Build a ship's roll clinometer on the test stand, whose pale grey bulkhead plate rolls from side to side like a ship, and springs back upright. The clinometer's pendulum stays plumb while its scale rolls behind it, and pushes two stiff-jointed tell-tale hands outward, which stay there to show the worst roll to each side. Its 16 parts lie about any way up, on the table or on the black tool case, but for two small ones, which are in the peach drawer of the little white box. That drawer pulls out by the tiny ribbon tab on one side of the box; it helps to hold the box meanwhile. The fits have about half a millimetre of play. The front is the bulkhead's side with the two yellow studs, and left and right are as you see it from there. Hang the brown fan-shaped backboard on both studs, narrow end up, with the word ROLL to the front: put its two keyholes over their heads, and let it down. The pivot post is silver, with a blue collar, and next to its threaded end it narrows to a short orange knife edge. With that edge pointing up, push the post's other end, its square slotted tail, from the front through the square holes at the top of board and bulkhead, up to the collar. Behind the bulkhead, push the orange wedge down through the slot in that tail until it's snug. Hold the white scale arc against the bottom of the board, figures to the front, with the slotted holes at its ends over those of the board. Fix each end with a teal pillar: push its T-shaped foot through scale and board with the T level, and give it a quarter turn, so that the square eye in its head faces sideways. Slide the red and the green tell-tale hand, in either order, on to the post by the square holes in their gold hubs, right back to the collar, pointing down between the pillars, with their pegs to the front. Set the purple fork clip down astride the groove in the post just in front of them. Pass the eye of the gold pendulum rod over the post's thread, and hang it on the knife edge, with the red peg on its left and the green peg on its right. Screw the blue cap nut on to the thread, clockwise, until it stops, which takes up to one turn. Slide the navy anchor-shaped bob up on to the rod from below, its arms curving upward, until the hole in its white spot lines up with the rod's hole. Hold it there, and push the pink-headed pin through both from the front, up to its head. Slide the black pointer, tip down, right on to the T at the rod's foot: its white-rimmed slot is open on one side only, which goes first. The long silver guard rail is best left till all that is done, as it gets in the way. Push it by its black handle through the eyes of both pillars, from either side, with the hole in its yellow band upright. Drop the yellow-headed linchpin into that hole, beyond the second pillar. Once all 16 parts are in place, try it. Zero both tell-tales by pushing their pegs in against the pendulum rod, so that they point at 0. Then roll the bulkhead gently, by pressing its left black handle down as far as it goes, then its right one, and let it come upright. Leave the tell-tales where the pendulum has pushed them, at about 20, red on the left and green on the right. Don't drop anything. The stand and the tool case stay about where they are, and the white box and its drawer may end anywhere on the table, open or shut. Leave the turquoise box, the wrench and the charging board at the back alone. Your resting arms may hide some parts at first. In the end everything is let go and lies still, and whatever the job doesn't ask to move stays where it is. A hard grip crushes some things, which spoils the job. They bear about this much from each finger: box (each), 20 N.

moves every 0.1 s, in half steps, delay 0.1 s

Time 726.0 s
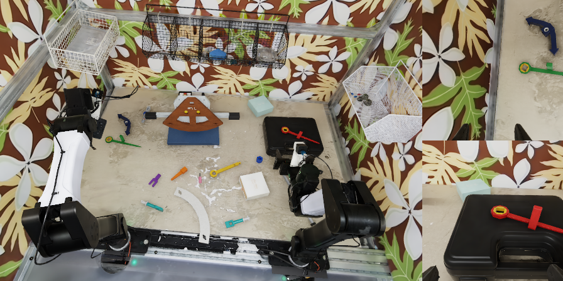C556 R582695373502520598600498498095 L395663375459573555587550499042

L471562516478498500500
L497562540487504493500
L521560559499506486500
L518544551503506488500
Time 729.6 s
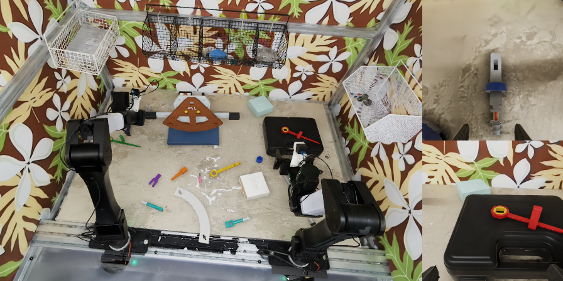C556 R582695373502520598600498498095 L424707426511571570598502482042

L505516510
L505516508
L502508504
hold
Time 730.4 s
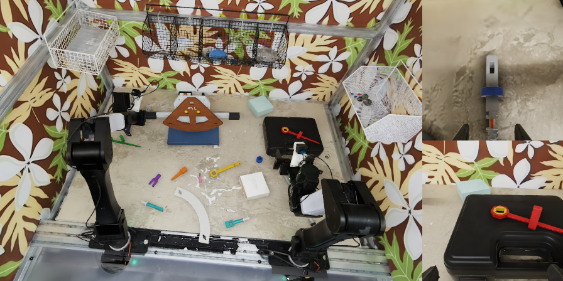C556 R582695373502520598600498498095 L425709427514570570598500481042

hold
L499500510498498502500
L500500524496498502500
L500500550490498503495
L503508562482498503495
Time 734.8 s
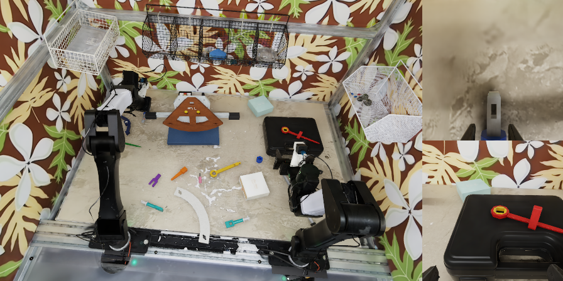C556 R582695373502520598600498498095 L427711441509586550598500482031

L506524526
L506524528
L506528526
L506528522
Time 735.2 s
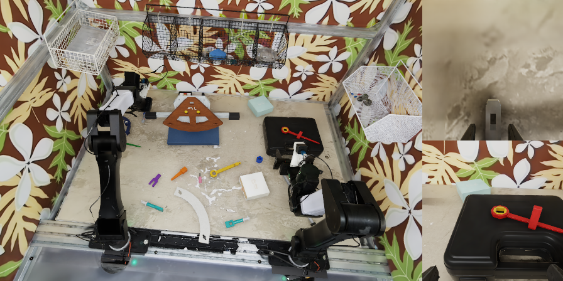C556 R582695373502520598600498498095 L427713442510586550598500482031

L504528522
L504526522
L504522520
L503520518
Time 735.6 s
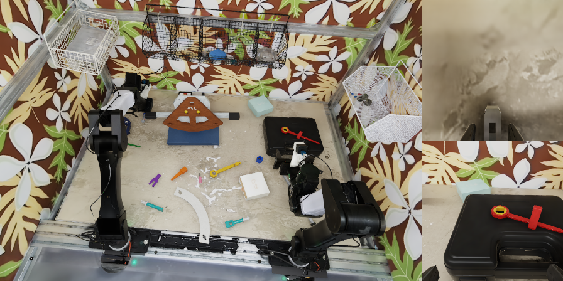C556 R582695373502520598600498498095 L428715443510586550598500482031

L503516516
L503516514
L501516514
L503516514
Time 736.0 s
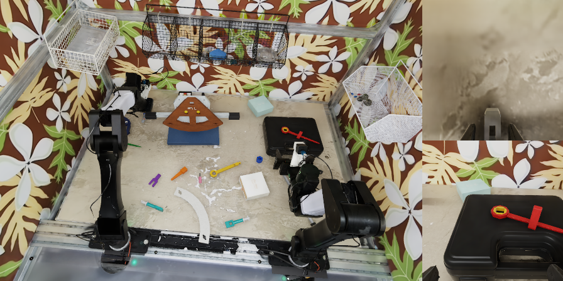C556 R582695373502520598600498498095 L428715444510586550598500481031

L501516510
L502510506
L500502504
L498498504
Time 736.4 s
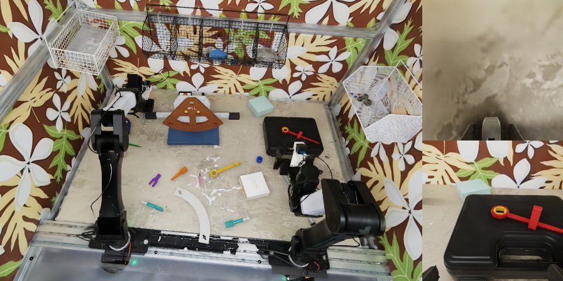C556 R582695373502520598600498498095 L428718445510586550598500481031

L498496502
hold
hold
hold
L500502498500500500469
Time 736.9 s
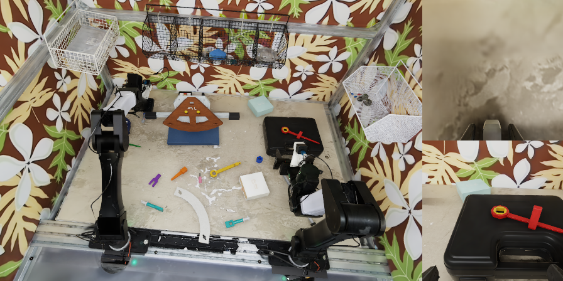C556 R582695373502520598600498498095 L428717446510586551598500482031

L500502498500500500469
L500502498500500500487
L500502498498500500487
L500502498498500500487
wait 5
L500502498500500500529
L500502498500500500529
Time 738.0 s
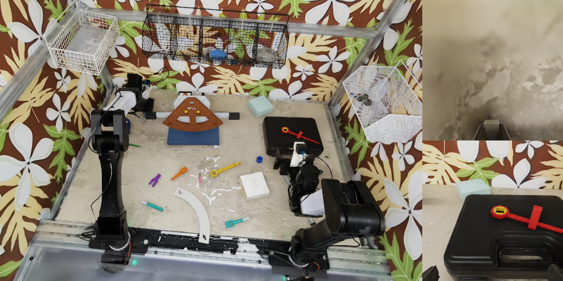C556 R582695373502520598600498498095 L428717446509586551598500482019

L500502498500500500522
hold
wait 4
L498500496
L498496496
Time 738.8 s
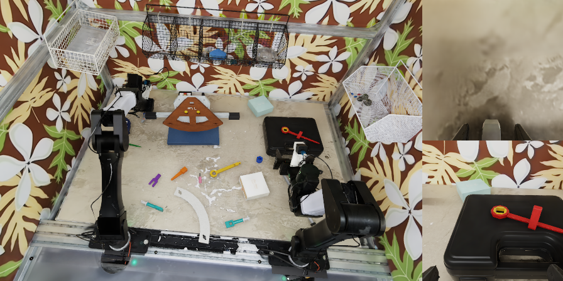C556 R582695373502520598600498498095 L428718445509586550598500482042

L493484493
L489470491
L488458479510500499500
L491448465514500499500
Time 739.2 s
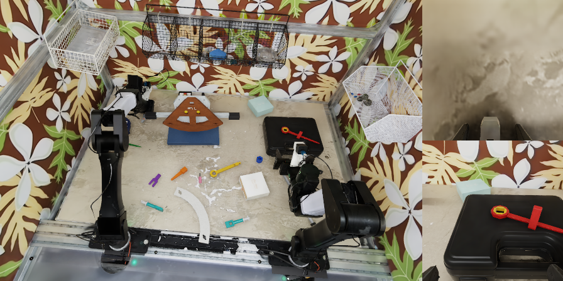C556 R582695373502520598600498498095 L428719444510586550598500482042

L488444451522500498500
L482438457532500495500
L482436473536500495500
L485432493538502495500
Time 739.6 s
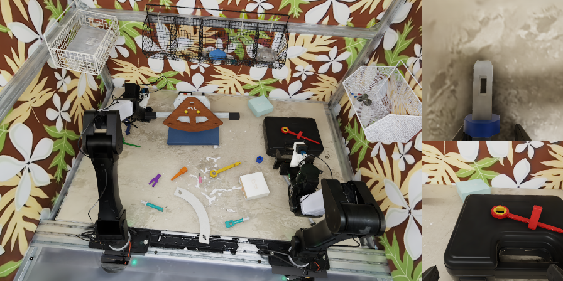C556 R582695373502520598600498498095 L427718431510585553599499483042

L490430505538504497500
L496432506536504497500
L496434506532504497500
L495434510530504498500
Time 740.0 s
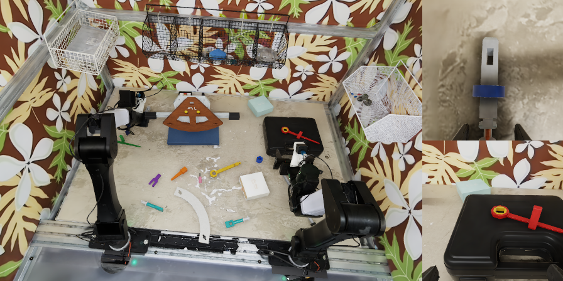C556 R582695373502520598600498498095 L426717427510579560599500483042

L495438512526504498500
L495442508524504498500
L496444504524504498500
L496446502522504498500
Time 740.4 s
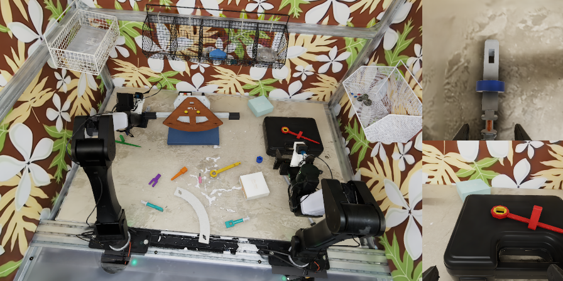C556 R582695373502520598600498498095 L425715426511576564599500483042

L496446506520504498500
L497446514518504499500
L497448514518504499500
L499450512516504499500
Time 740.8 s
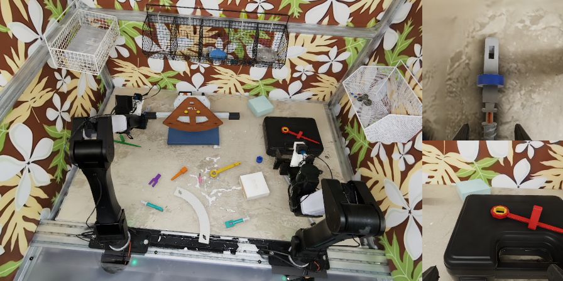C556 R582695373502520598600498498095 L425714426511574566599500483042

L497452512514504499500
L497452512514504499500
L497458512512504499500
L501472508508504501500
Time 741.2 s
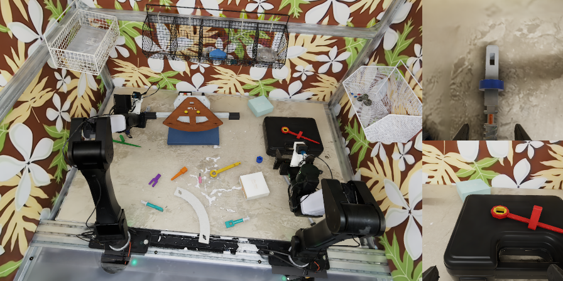C556 R582695373502520598600498498095 L424710426512571570599500483042

L502490504
hold
hold
hold
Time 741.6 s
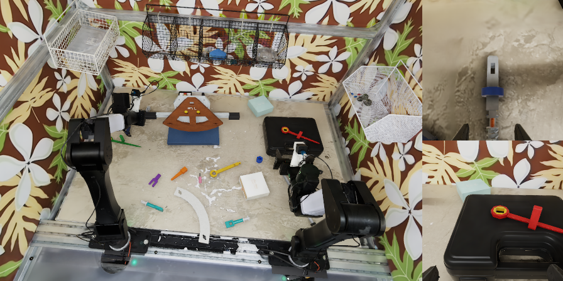C556 R582695373502520598600498498095 L425708427513569571598501481042

L504506506
L509510509
L510522521
L507532532500500500500
L507536532
L508546525
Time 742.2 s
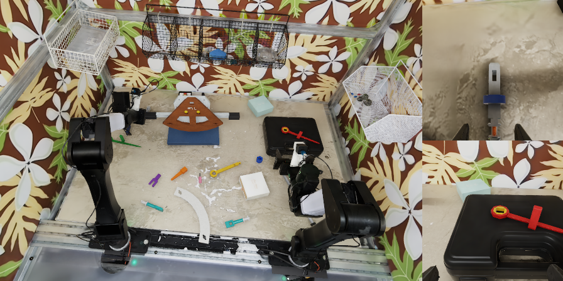C556 R582695373502520598600498498095 L424709430513568572598501481042

L510544521
L510538523
L508530519
L507530517
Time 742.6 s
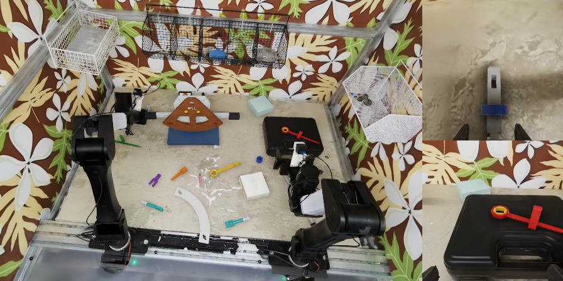C556 R582695373502520598600498498095 L425712432513569572598501480042

L505532518
L506536520
L505536516
L505534512
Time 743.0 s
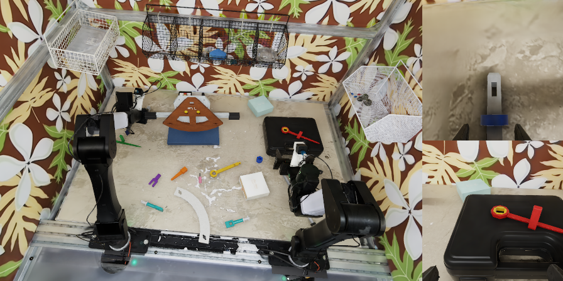C556 R582695373502520598600498498095 L425713434514568572598501480042

L505530510
L505528510
L505528508
L504528506
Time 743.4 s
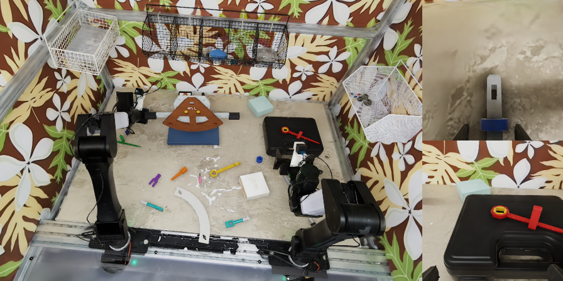C556 R582695373502520598600498498095 L426714435514568572598501480042

L504528506
L504528506
L502524502
L500514500
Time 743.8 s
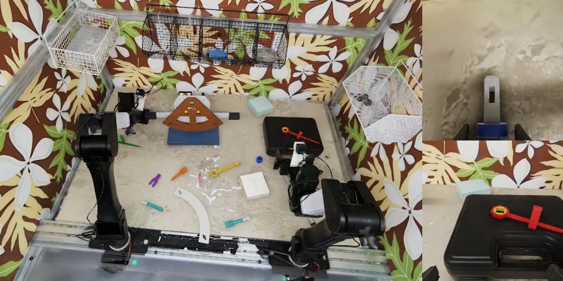C556 R582695373502520598600498498095 L427717436514569571598501480042

L496502502
hold
hold
hold
